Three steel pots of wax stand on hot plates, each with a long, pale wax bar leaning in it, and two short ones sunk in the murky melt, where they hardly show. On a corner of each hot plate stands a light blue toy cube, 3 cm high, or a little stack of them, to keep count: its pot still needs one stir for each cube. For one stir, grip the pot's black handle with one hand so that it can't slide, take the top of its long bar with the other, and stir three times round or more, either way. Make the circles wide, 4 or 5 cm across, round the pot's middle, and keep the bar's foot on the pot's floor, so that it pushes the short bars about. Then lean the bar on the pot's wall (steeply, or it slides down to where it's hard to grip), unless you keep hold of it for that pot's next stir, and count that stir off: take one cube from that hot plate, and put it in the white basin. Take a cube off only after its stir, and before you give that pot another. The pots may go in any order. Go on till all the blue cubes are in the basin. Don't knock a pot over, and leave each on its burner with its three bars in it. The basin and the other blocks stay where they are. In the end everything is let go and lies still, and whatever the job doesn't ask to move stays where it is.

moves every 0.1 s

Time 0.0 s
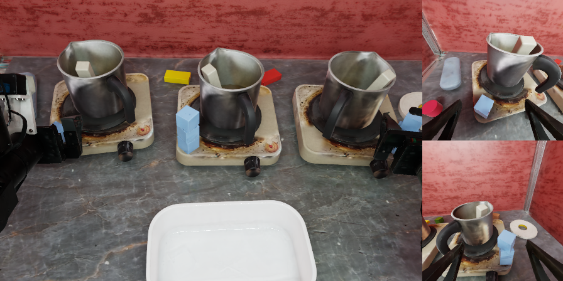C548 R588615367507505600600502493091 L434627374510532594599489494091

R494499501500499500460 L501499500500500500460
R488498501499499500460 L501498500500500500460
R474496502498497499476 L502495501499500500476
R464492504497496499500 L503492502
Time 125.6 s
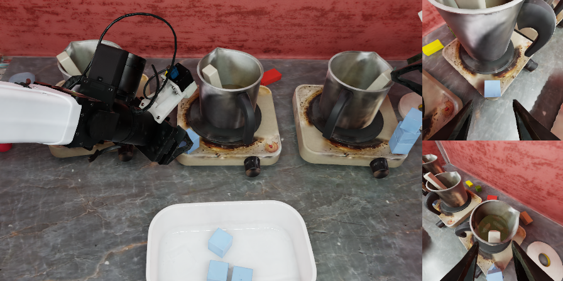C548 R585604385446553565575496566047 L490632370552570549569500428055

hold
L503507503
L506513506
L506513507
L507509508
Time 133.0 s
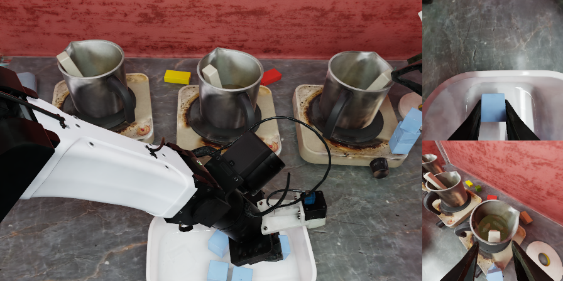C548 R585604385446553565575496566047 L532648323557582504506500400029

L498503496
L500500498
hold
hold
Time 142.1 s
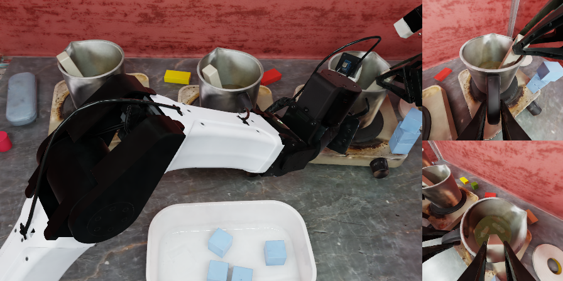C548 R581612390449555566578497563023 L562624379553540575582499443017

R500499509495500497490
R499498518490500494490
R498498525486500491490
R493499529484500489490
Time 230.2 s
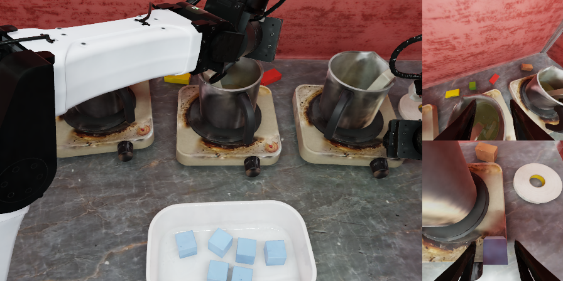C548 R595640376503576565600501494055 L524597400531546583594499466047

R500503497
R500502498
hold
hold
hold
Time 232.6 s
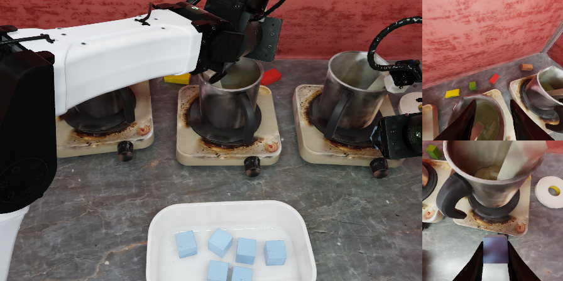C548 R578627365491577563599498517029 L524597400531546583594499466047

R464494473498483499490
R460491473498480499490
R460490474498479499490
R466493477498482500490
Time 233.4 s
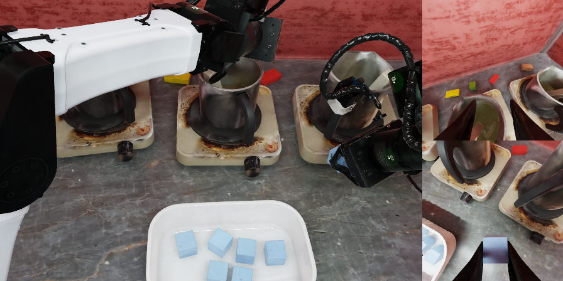C548 R557625352472580553586496551029 L524597400531546583594499466047

R465495475498479499490
R470494479499482500490
R467492478499481500490
R465490479499480500490
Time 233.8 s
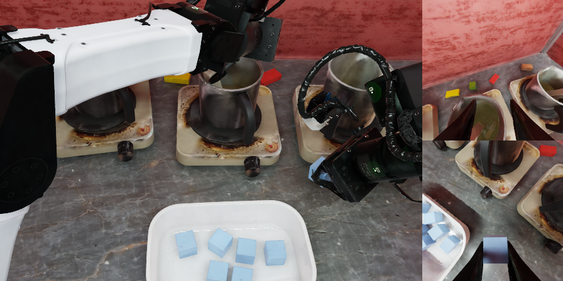C548 R548626346465582545575496565029 L524597400531546583594499466047

R469489481500482501490
R466488482500481501490
R464489482499480501490
R467489484499482501490
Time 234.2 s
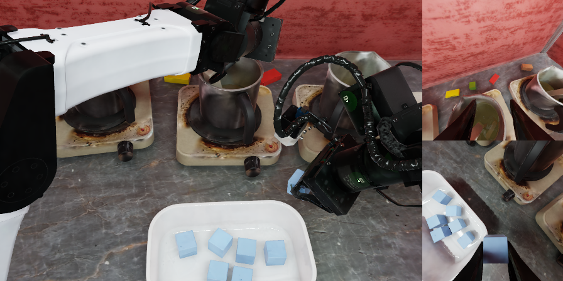C548 R537626339457583536559496580029 L524597400531546583594499466047

R465491483499481501490
R465494481498480500490
R467494482498482500490
R465494481498481500490
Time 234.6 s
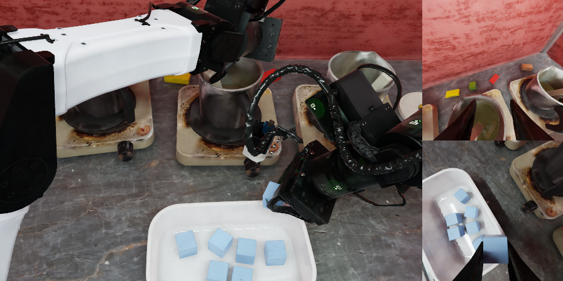C548 R527627333453585526544497590029 L524597400531546583594499466047

R464493480499481500490
R465493481499482501490
R463495479498482501490
R463496479498482501490
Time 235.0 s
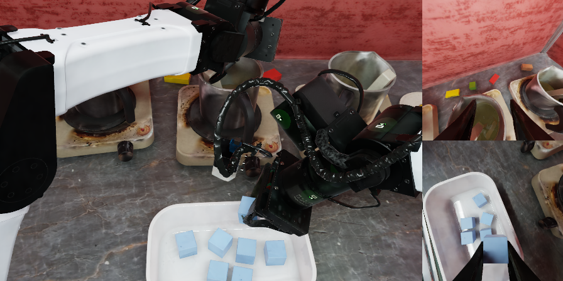C548 R517628327451586516527497596029 L524597400531546583594499466047

R461497479498481500490
R460499478498482500490
R460500477498483501490
R459502476498483501490
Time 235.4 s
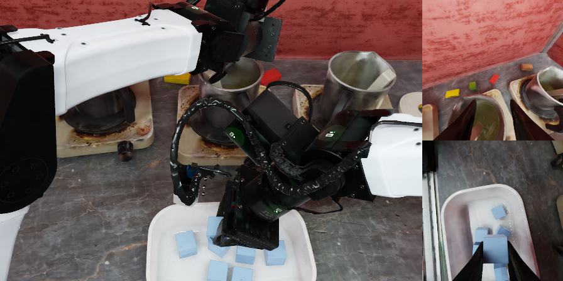C548 R506630321451587507511498599029 L524597400531546583594499466047

R470498483498488502490
R470501486499489502490
R469504486499489503490
R472511488499490503490
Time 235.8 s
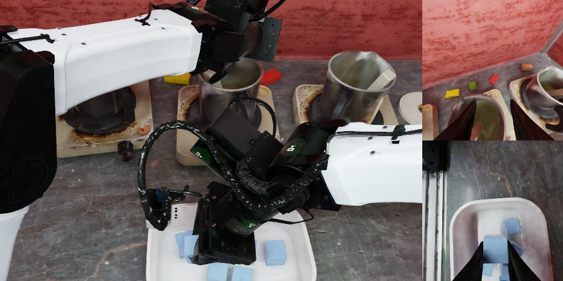C548 R497635314452588499498500600029 L524597400531546583594499466047

R479516491499492503490
R487516497499495503490
R492516498500497503490
R495517496499497502490
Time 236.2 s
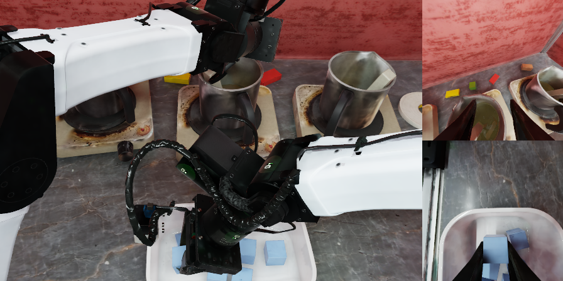C548 R494641314452587498495500600029 L524597400531546583594499466047

R497512495498497502490
R496508496499498502490
R496507496499498502490
R497508495498498502490
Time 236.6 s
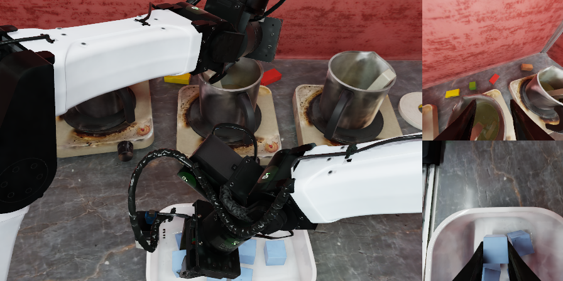C548 R493644314451587498495499600029 L524597400531546583594499466047

R498510495498498501490
R498510494498498501490
R498509494498498501490
R498507494498498501490
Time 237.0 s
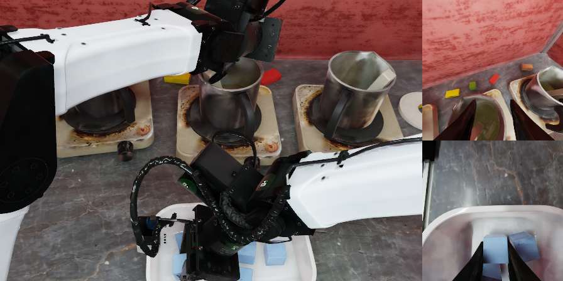C548 R494647314450587499495499600029 L524597400531546583594499466047

R498504494498498501490
R498502494497498500490
R499501494497498500490
R499501494497498500490
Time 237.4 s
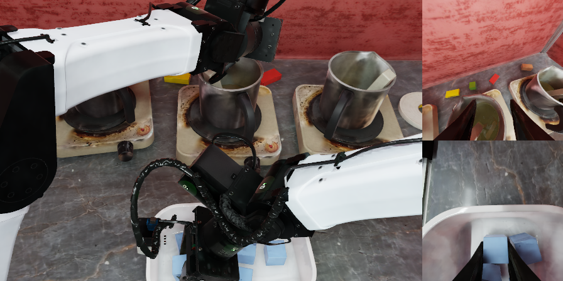C548 R493648314450587498494499600029 L524597400531546583594499466047

R499500494497498500490
R499500494
R499500496
R500500497
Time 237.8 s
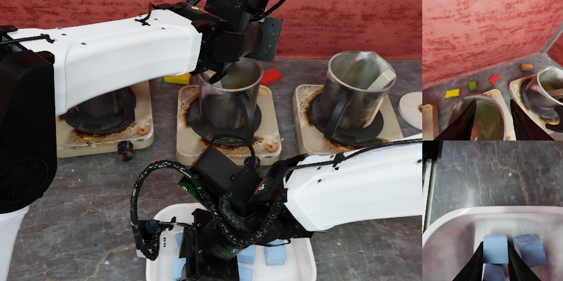C548 R493648313450586496493501600029 L524597400531546583594499466047

hold
R499498501
R498498501
R498498502
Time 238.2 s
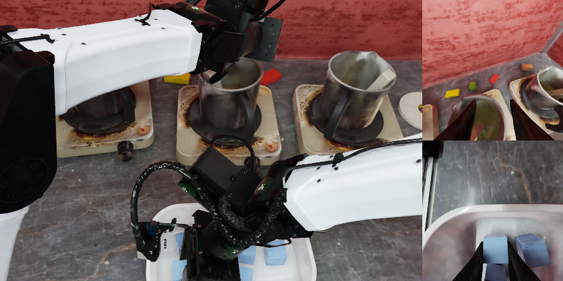C548 R494649312451587495493502600029 L524597400531546583594499466047

R498498502
R499499501
hold
hold
R500499501501500500514
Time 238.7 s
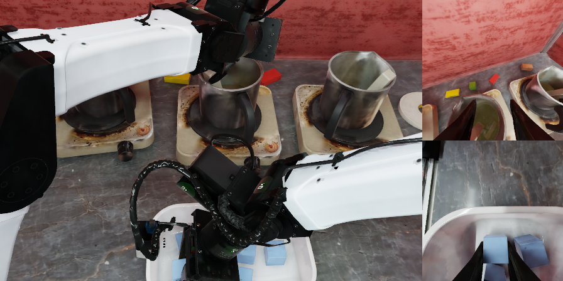C548 R493648313450587495493501600030 L524597400531546583594499466047

R500499501501500500512
R500499501501500500510
hold
hold
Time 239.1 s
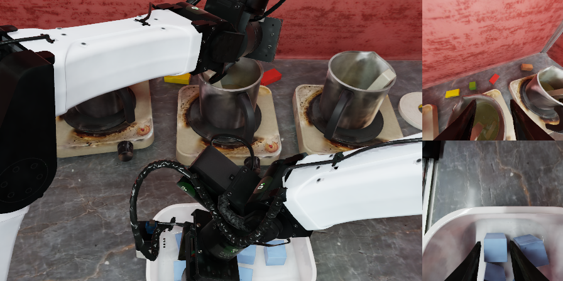C548 R493648313450587495493501600041 L524597400531546583594499466047

hold
R500494501
R500488501
R500473501
R501459501
R502448500
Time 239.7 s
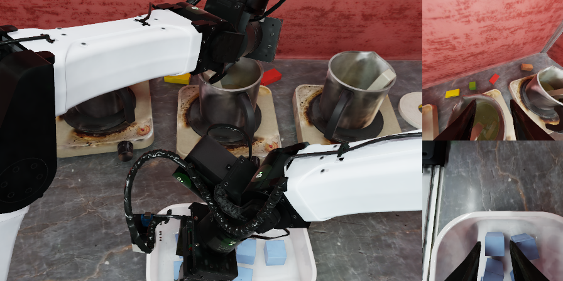C548 R492642313451587495492501600041 L524597400531546583594499466047

R503444499
R513453494
R522463490
R532474485498501497500
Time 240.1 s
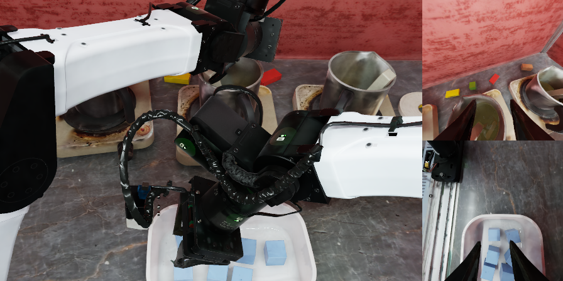C548 R493627312449586496492500600041 L524597400531546583594499466047

R534478485499501497500
R532483486
R531491487498501497500
R525499491498501497500
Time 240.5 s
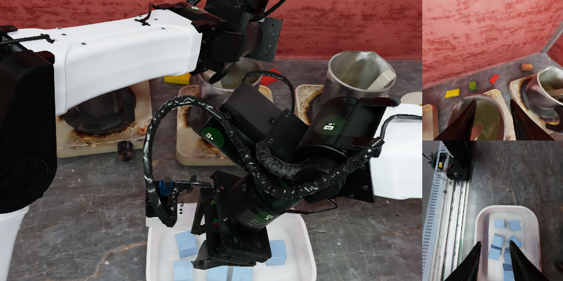C548 R500620308448585496491499600041 L524597400531546583594499466047

R523502493498501497500
R521501493498501498500
R519499493
R517498494
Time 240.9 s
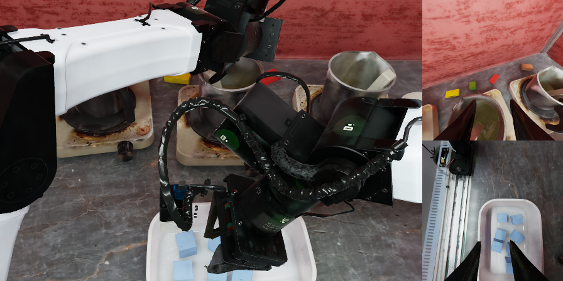C548 R504619307449586496491500600041 L524597400531546583594499466047

R516498494
R517500494
R517500494
R515500495
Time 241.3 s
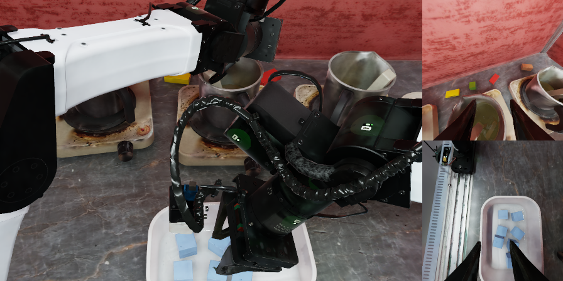C548 R506618306449586496491499600041 L524597400531546583594499466047

R512501496
R509502497
R508503497
R508503497
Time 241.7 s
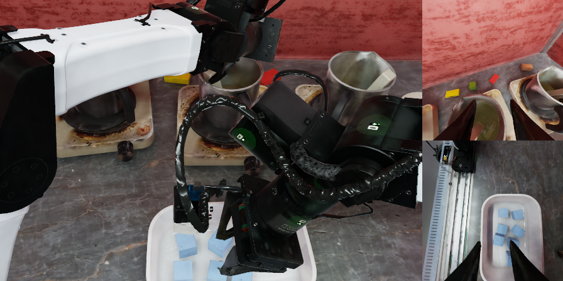C548 R507618306450586496492499600041 L524597400531546583594499466047

R506502497
R503500498
hold
hold
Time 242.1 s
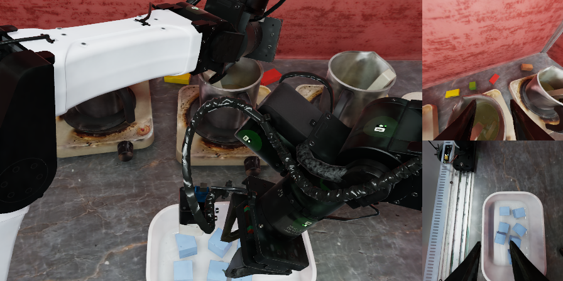C548 R509618305450586495492501600041 L524597400531546583594499466047

hold
hold
hold
hold
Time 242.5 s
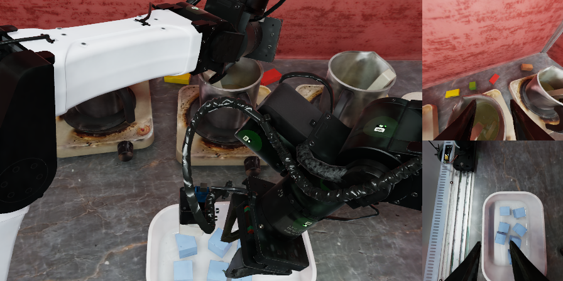C548 R509618305450586495492501600041 L524597400531546583594499466047

hold
hold
hold
hold
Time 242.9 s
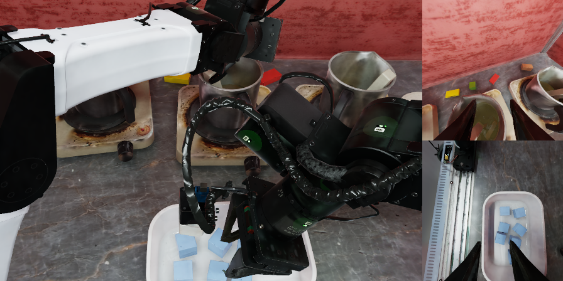C548 R509618305450586495492501600041 L524597400531546583594499466047

hold
hold
hold
hold
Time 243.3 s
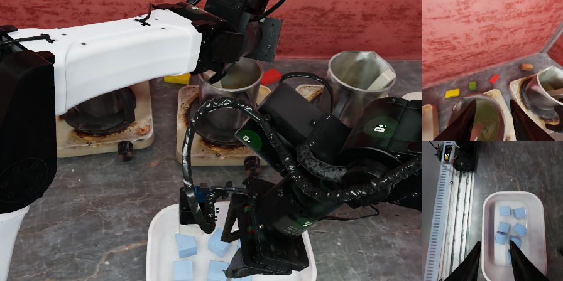C548 R509618305450586495492501600041 L524597400531546583594499466047

done
